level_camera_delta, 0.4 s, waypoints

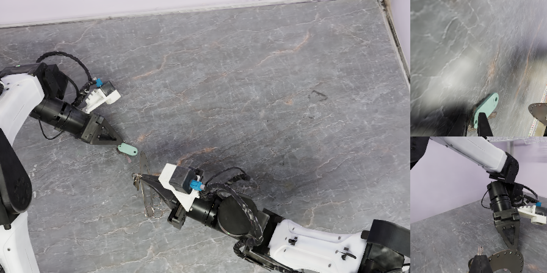R -105 574 114, -91 1 41, 41 12 91, 2. L -218 725 242, 72 66 -21, 58 -74 -36, 9. Camera 741, 0 94 33, 100 0 0

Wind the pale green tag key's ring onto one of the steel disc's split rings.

R500500500500500500498 L500499499500501500499
